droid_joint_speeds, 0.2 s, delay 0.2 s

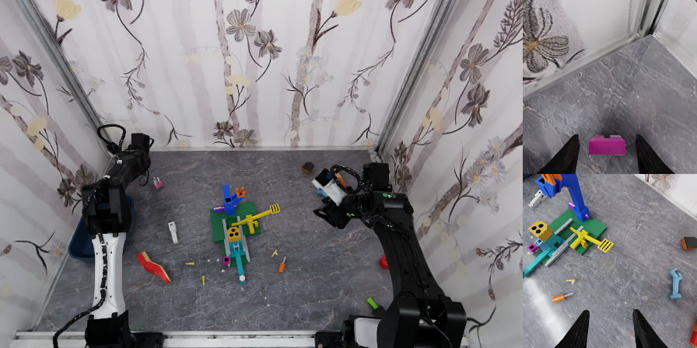R joints -5 74 64 -50 -36 -46, 314 -235 219, 46 54 -71, 77 -64 0, 38. L joints 5 151 129 -38 -35 -45, 597 463 40, 35 62 -70, 86 -52 -2, 50. Camera -128 -65 903, 64 0 -77, 0 -100 0

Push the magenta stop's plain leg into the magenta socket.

[0.00, 0.00, 0.00, 0.00, 0.00, 0.00, 0.57, 0.01, 0.01, 0.01, 0.00, 0.00, -0.01, 0.48]
